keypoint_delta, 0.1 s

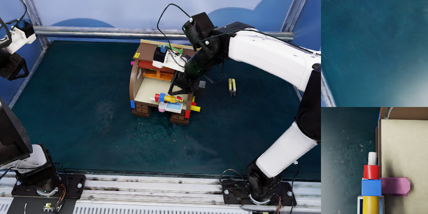R 41 498 539, -52 83 18, 24 -6 97, 39. L -394 427 529, 4 85 52, 87 23 -44, 29. Camera 686, 0 74 68, 100 0 0

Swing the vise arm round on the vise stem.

R491501503505505487509510495 L494507507487502501475498494
